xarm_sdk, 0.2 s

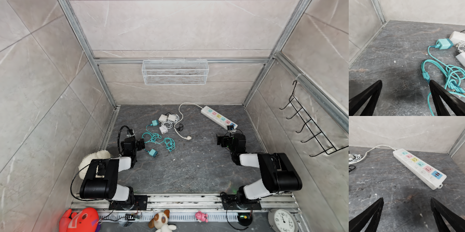R 387 -286 86, 89 9 -44, 11 -99 2, 92. L 356 332 64, 82 17 -55, 19 -98 -2, 92. Camera -112 57 897, 64 0 -77, 0 -100 0
right.set_servo_cartesian([386.5, -285.9, 85.6, 177.5, -63.8, 8.6])
right.set_gripper_position(850)
left.set_servo_cartesian([356.4, 332.3, 63.9, -177.9, -56.7, 9.4])
left.set_gripper_position(850)

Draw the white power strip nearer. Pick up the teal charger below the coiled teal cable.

right.set_servo_cartesian([401.9, -314.9, 88.4, 175.0, -56.3, 20.7])
left.set_servo_cartesian([342.1, 307.5, 80.7, -184.5, -45.2, 25.5])
